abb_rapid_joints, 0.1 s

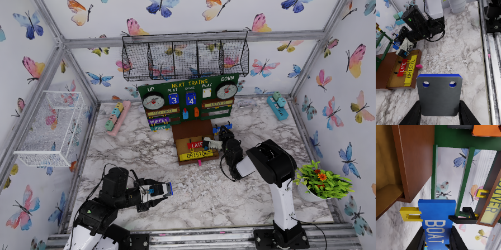R joints 27 126 46 70 21 -91, 475 -135 73, 98 8 -17, 16 7 98, 31. L joints -24 35 37 -44 37 47, 142 134 211, 30 -79 -53, -95 -18 -27, 43. Camera -89 36 945, 57 0 -82, -3 -100 -2
T_ROB_R: MoveAbsJ [26.5,125.8,45.9,70.0,20.9,-90.6], vmax, fine, tool0;
T_ROB_R: g_MoveTo 30.9;
T_ROB_L: MoveAbsJ [-24.1,34.8,37.3,-44.0,36.7,46.6], vmax, fine, tool0;
T_ROB_L: g_MoveTo 43.3;

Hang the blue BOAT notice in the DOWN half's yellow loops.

T_ROB_R: MoveAbsJ [26.8,118.4,44.7,68.0,22.3,-90.4], vmax, fine, tool0;
T_ROB_R: g_MoveTo 20.1;
T_ROB_L: g_MoveTo 31.7;
